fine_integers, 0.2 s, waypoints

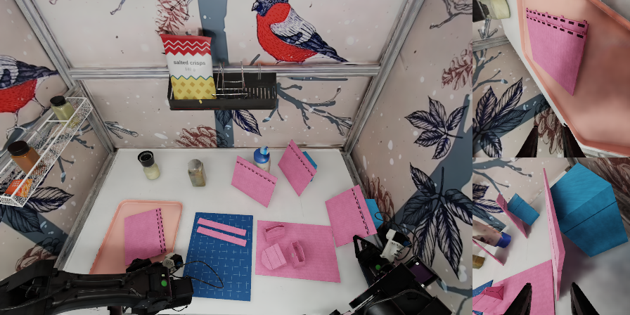R 265 -445 84, 92 19 -35, -9 -76 -64, 41. L 155 261 106, 62 56 -55, -54 -19 -82, 26. Camera -86 -64 875, 67 4 -74, 4 -100 -2
26547,-44522,8371,-21425,6005,-13647,4083,15549,26110,10587,-18721,10967,-3604,2598

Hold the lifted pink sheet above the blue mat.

29117,-45389,7731,-21539,6306,-14275,4184,15545,26122,10607,-18724,10965,-3608,2618
